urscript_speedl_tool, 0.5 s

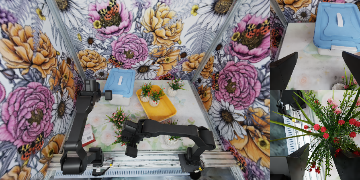R -20 743 212, -42 91 -5, 16 13 98, 39. L -224 605 486, -2 66 75, 100 0 2, 86. Camera 882, 2 76 65, 100 -2 0

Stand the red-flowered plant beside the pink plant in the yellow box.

speedl(in_tool([0.005, 0.000, 0.018, 0.01, -0.01, 0.00]), a=5) # right
rq_move(139) # right
speedl(in_tool([0.000, 0.000, 0.000, 0.00, 0.00, 0.00]), a=5) # left
rq_move(0) # left
